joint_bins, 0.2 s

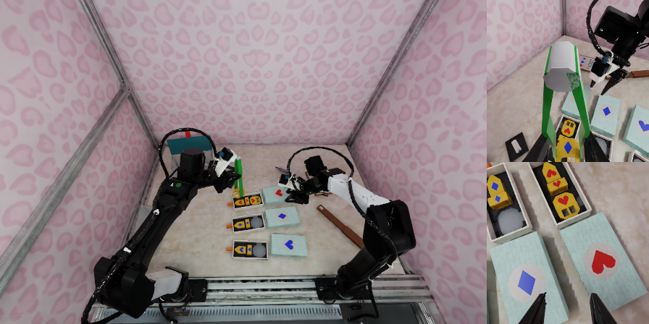R joints 14 97 69 -44 -30 -56, 338 -135 107, 15 55 -82, 96 -26 0, 40. L joints -17 73 67 -24 38 19, 327 92 296, 46 -79 -41, -86 -51 1, 32. Camera -112 66 893, 64 0 -77, -1 -100 0

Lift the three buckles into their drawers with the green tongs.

128 128 128 128 128 128 110 119 129 114 140 133 133 60
